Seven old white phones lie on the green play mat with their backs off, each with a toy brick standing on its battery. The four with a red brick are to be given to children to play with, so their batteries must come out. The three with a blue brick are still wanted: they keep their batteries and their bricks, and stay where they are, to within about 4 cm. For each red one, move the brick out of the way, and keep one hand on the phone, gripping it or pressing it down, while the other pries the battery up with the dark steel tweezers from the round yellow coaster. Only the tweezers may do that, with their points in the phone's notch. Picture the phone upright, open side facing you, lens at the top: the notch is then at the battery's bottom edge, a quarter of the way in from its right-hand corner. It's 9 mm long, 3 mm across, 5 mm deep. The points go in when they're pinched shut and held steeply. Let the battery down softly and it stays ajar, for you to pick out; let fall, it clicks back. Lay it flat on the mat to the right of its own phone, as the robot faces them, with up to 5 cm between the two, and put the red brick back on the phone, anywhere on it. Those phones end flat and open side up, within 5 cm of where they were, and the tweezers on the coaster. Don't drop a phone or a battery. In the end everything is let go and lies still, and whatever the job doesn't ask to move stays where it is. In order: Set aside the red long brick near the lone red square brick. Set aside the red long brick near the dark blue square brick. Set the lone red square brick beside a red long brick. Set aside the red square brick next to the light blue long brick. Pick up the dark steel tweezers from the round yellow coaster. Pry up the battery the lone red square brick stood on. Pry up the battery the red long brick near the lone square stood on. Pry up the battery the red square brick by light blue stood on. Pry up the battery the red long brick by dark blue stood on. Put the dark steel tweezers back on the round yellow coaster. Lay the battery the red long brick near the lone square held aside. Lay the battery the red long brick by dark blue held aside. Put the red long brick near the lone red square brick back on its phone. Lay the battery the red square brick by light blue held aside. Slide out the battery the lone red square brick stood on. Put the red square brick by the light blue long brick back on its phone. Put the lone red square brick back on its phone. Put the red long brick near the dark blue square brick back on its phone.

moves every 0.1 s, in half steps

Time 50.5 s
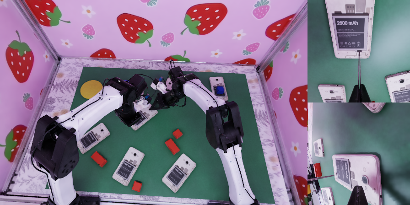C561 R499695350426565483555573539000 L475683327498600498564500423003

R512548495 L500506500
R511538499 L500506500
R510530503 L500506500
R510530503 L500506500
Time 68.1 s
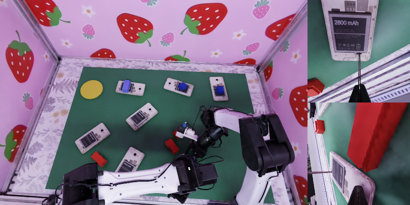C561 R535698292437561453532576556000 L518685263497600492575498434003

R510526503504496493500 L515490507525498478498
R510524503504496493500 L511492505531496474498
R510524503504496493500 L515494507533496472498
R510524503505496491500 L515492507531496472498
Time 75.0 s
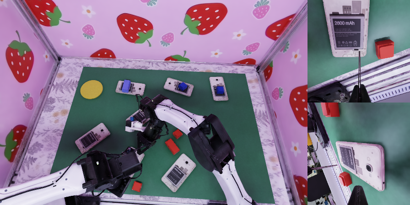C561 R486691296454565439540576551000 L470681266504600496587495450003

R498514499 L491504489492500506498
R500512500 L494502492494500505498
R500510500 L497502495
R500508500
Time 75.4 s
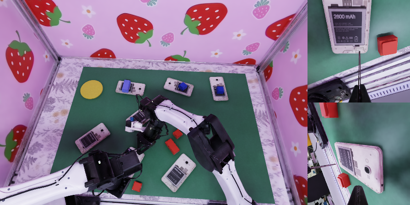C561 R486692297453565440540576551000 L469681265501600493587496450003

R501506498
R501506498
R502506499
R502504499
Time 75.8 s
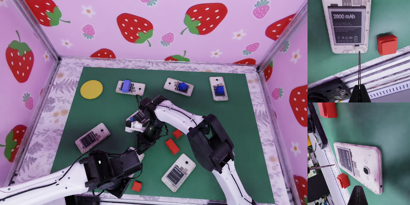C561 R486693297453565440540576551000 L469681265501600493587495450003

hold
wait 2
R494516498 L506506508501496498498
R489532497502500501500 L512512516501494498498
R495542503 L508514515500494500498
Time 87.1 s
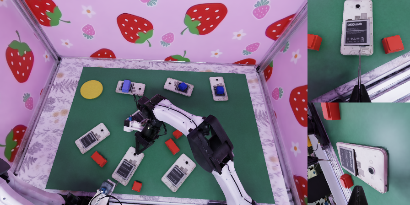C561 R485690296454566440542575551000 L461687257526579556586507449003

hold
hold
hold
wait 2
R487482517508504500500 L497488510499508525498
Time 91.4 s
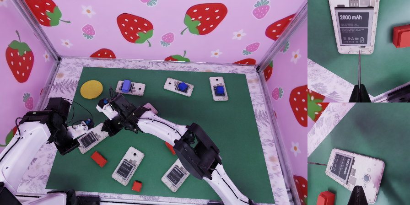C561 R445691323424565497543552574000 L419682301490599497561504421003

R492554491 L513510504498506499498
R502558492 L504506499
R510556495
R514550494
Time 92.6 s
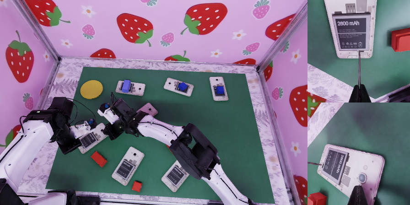C561 R445697321424565497542552574000 L420683302490599497559503420003

R506522500
R506520500
R507520498
R507518496495500494500
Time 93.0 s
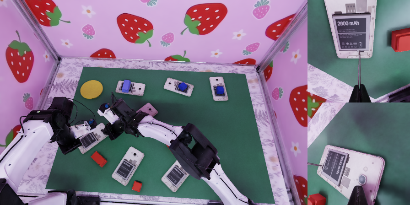C561 R445697322423564498541552575000 L420683302490599497559503420003

R508520494495500494500
R508518494495500494500
R508518494495500494500
R508518494495500494500
R507518496495500494500
R507518496495500494500
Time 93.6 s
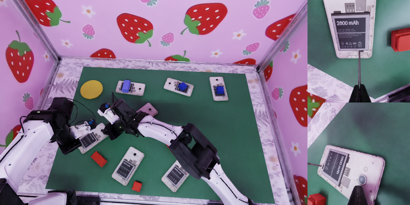C561 R445697322423564497541553575000 L420683302490599497559503420003

R507516496495500494500
R508516494498500493500
R507516496498502493500
R509516497498502493500
R507514496498502493500 L494500498500498500498
R507514498497502495500 L488500498500494500498
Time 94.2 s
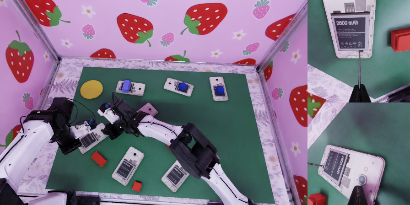C561 R445697322423563496540553574000 L420683302490599496560503420003

R507512498 L490500499
R507512498 L494500500
R507512498 L502500501500502500498
R507512498 L508500502500504500498
R507512498 L506500502
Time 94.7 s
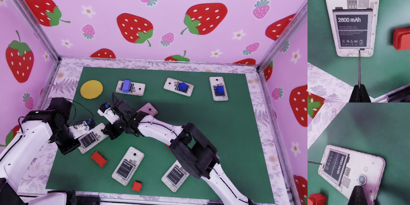C561 R445697322423563496540553574000 L419683302490599496561503421003

R507512498 L504500501
R507512498
R507512498
R507512498
R507512498
R507512498
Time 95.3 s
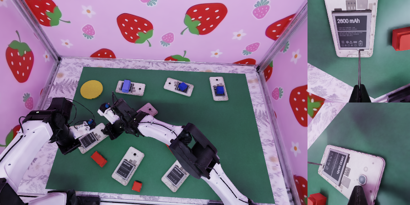C561 R445697322423563496540553574000 L420683302490599496560503420003

R507512498
R507512498
R507512498
R507512498
R507512498
R507512498
R507512498 L501510498494500500498
R507512498 L500522494487500500498
R507512498 L499520496487500500498
R507512498 L499510498494500500498
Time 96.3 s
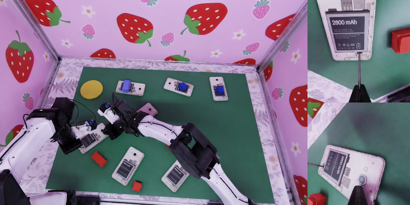C561 R445697322423563496540553574000 L420686302491599492560499420003

R507512498 L497502495
R507512498 L497502497
R507512498 L497502497
R507512498 L497502495
R507512498 L497502497
R507512498 L497502497
R505512497 L499502498
R507512498 L499502496
R507512498 L499502496
R507512498 L499502496
R507512498 L499502496
R507516498 L510504507502498492498
R509520497 L523504520507496485498
R509520497 L517506513512496481498
R509520497 L513508506518494474498
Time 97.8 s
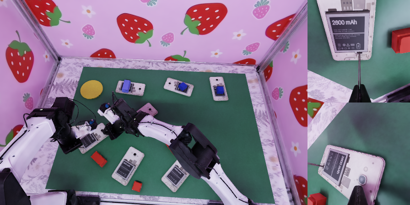C561 R445697322423563496540553574000 L420686301492599492561498421003

R509520497 L512510502524492468498
R509520497 L512510502529492467498
R509520497 L513510504529494467498
R509520497 L513510504528494469498
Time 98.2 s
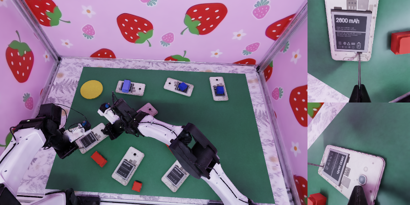C561 R445697322423563496540553574000 L419687300503600501566499425003

R509520497 L513510504530494469498
R509520497 L514510502530494469498
R509520497 L514510502532496470498
R509520497 L516510503531498472498
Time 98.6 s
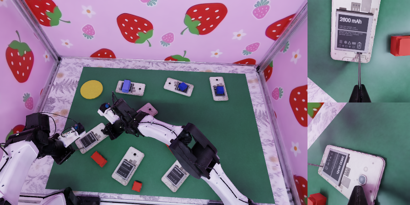C561 R445697322423563496540553574000 L418689298516598515571499430003

R509520497 L515508505531502474498
R509520497 L513508504531504474498
R509520497 L511508505532506476498
R509520497 L513506506532508476498
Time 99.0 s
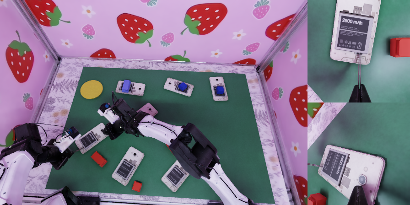C561 R445697322423563496540554574000 L417691296526593527574499433003

R509520497 L513508506532510476498
R509520497 L511508503532510478498
R509520497 L511506503532510478498
R509520497 L511504503531510480498
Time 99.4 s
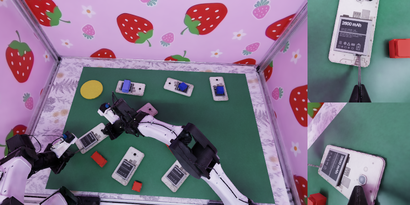C561 R445697322423563496540554574000 L417693296536585538574499433003

R509520497 L507504504529508481498
R509520497 L506502502527506485498
R509520497 L506502502525506487498
R509520497 L506500500519504491498
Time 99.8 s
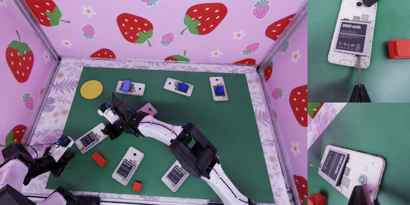C561 R445697322423563496540554574000 L417695295543578545574498433003

R509520497 L506500500514504494498
R509520497 L504498499512502495498
R509520497 L507498498507502496498
R509520497 L510496495505504497498
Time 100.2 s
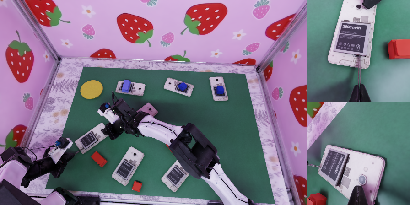C561 R445697322423563496540554574000 L417695295545575548574499433003

R509520497 L505490491
R509520497 L500482485501504498498
R509520497 L492478479494502500498
R509520497 L487474473488502507498
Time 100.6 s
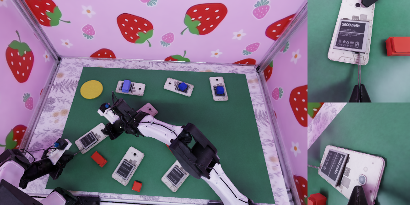C561 R445697322423563496540554574000 L416694293545576546574497432003

R504500499 L480470484490502512498
R502480501 L472464496492502519498
R497464503 L476468503499502516498
R493448504 L484474506503500511498
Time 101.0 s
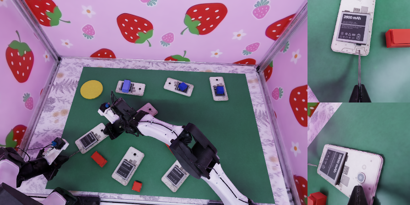C561 R446698322425567496543553573000 L413692291541581541573497432003

R488448505 L494482505505500506498
R487450502504498507500 L496484507505500504498
R482450503507496511500 L495484509507500504498
R480450504507496512500 L493482510507500504498
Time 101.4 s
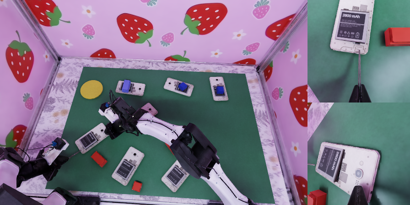C561 R447698321428570495546553571000 L413692291541582540573497432003

R479448506509496513500 L493484510507500504498
R477448506508496515500 L495486509505500504498
R477450506508496515500 L498492506
R477450506508496515500 L501496504
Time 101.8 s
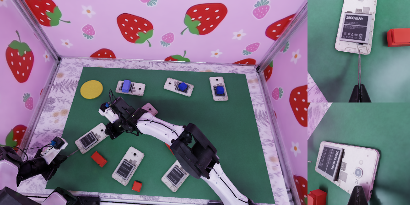C561 R447698321429570495547553571000 L412690291539582542573500432003

R477452506508496515500 L501498502
R479452506508496515500
R479454506509496513500
R481454509509498513500
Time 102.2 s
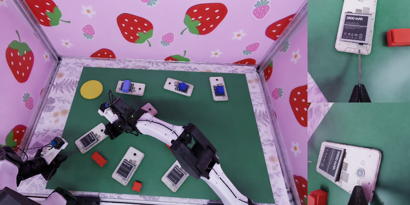C561 R447697321429570495547553571000 L412690292539582542573500432003

R483456509509498513500
R488464507507498511500
R492470506503498509500
R494472505504498507500
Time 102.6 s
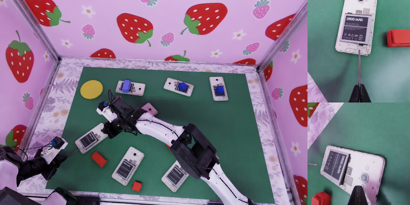C561 R445695322426568496544553572000 L412690292539582542573500432003

R497476503503498505500
R499482504
R501492504
hold
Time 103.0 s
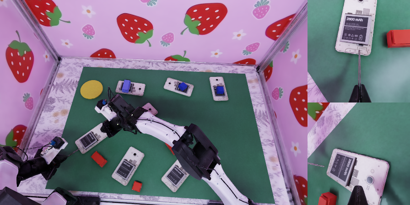C561 R444691322425566496542553574000 L412690292539582543573500432003

R504508501
R504508501
R504508501
R504508501
R502508499
R502508499
R502508499
R502508499
R516488494498502493500 L494476507496490499498
R529468488496504486500 L488452511492482498498
R580462457497504470500 L479428569497470511498
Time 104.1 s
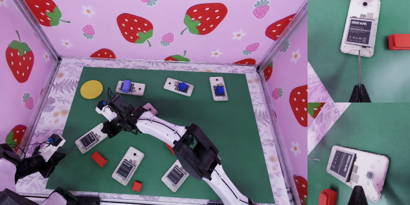C561 R446691320427569495544553572000 L411685294537582544576500435003

R626458429499504456500 L474422620501460523498
R666462408497504447540 L486432665505452526498
R680474402496504443540 L480444690510442524498
R685496399498504439540 L479456709520434518498
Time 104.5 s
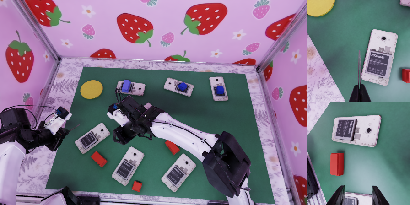C561 R468679308442581496555543571043 L415675317526585547581508442003

R690512394497502434540 L477460723533430516498
R691522392497500432539 L478466725548428506498
R691526392499498433520 L480468728561430498498
R690532394501498434500 L481476722569434487498
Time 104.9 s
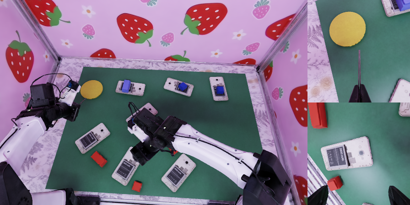C561 R491677295463593496564529571085 L419676343513580558591513461003

R691534399501496434500 L486476721573438480498
R678540407504496439500 L488482707573444472498
R668544415505498443500 L489486695572450467498
R634554430504498453500 L485500648560462474498
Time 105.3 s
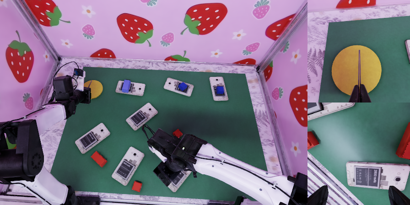C561 R518681278489599497567509574085 L422687373506564577599505488003

R607558444503498461500 L484512610547470483498
R571554467502500473500 L481508563531480493498
R548548479501502482500 L481506536521484498498
R528532492503504489500 L480486523518488503498
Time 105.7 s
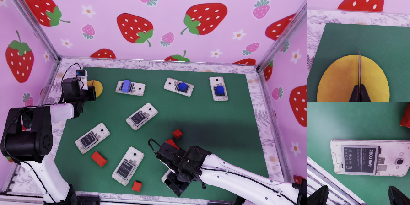C561 R527687273499600497566503575085 L422695380506559581600498494003

R518520497502504492500 L481478521517490505498
R516514496502504492500 L480480517515490505498
R518512495500504492500 L481484515513490506498
R521512494501504490500 L481484515513490506498
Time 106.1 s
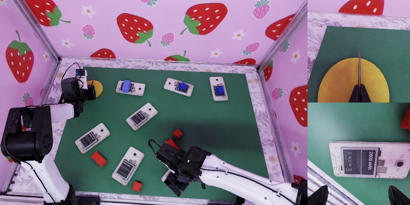C561 R527688273499600498566502575085 L422694381505557582600498495003

R521514494501504490500 L481486515513490506498
R519512493500502492500 L484488512511492505498
R514508496500502494500 L489492509508494502498
R507504498 L493494504506496502498
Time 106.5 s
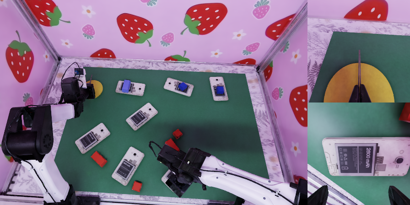C561 R529690272502600499567500574085 L420692383501553585600500499003

L496498501
hold
L501506496
L502508494
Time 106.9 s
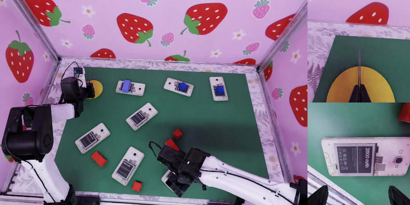C561 R529690272502600499567499574085 L420691384500551586600501499003

L502510494
L502508494
L501506496
hold
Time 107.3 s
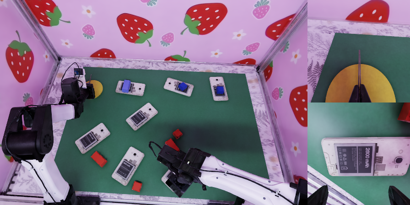C561 R529690272502600499567499574085 L420692383500552585600501499003

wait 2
R481516509501500502500 L504514499
R461532520504500507500 L508528500
R468544515503500505500 L506534500
R478548512501502502500 L506530500
R488540507 L504518501502502501498
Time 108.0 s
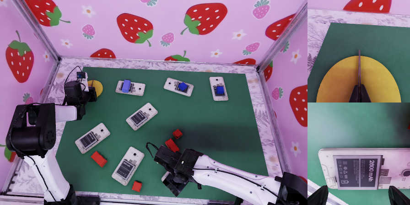C561 R527695273502600499567499575085 L421698382501554584600500499003

R490532505 L501512502
R493526504499502502500 L503504505504500501514
R497524503 L501504502501500502510
R497518503 L501508498498500501531
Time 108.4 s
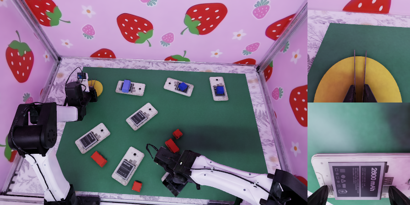C561 R527699273502600499567499574085 L421699382501553585600500499014

R497512503 L499512496496500501523
R494508505 L500480500498500501514
R494508505 L499448504
R494508505 L499440489488498498500
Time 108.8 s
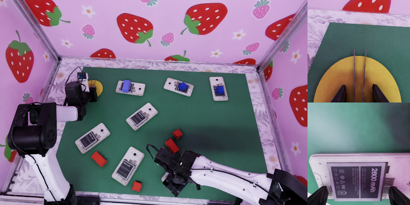C561 R527699273503600499567499574085 L421699382501555584600500499036

R494508505 L501432477480496496500
R494506505 L507434423461488484500
R494506505 L513446368441478474500
R494508505500500500462 L520442330431470467540
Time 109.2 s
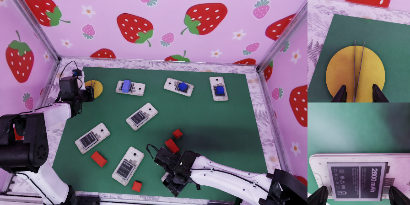C561 R527699273502600499567499574077 L422689372502568574600492505046

R495510503500500500462 L524446309426464463540
R502510499499500496479 L524466294419458465531
R508508494495500494486 L522480287416454468510
R507480496497500495485 L520486293416450475505
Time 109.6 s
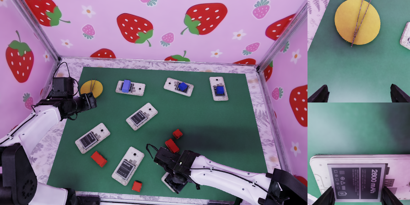C561 R527699273503600499567499574063 L427681345504588547594481528085

R505452497497500497486 L519484297420446482500
R512438502498494499490 L519496305424446490500
R516430509501492502490 L518508309428448497500
R568450502500488500490 L514526348439460501500
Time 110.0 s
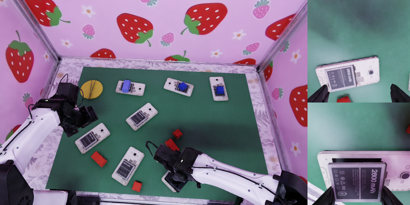C561 R527694275502600499566499575063 L432682322504599516583488554085

R618472496497486497490 L512542378449470501500
R653488490495486494490 L503544420466480502500
R665494487495486494490 L498542451480488504500
R633494496500488500490 L497526470488494505500
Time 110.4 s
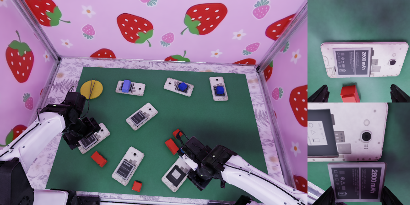C561 R550693276502600498569500573063 L433689311503600502578497563085

R605496504503490503490 L495510482494496505500
R561510499502490501490 L496500486
R531522495498490499490 L494498486495500503500
R509516492498490499490 L493498481493500504500
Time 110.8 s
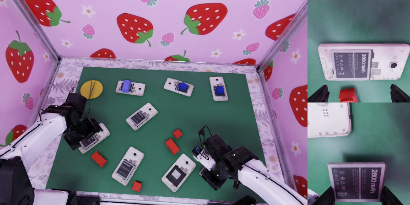C561 R560696275502600498569500572063 L433690312503600503577496564085

R502504501500492500490 L494496479493500504500
R499496504502494501490 L494496479493500504500
R500494500 L497496482493500502500
R501492498 L497496489
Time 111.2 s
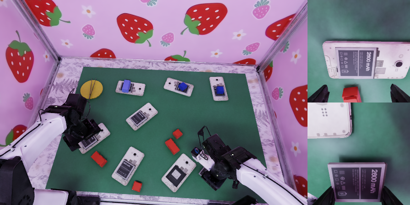C561 R560697276502600498568500573063 L433690310501600500577499564085

R501492498 L500496494
R502492499
R500492500 L501496502
R500492500 L501496504
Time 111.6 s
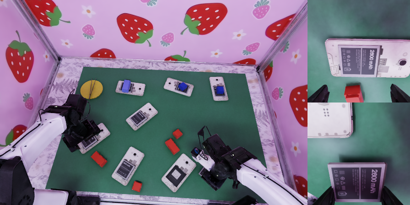C561 R560697276502600498567500574063 L433690309501600498577500564085

R500494500 L501496504
R500496500 L501496504
L501498504
hold
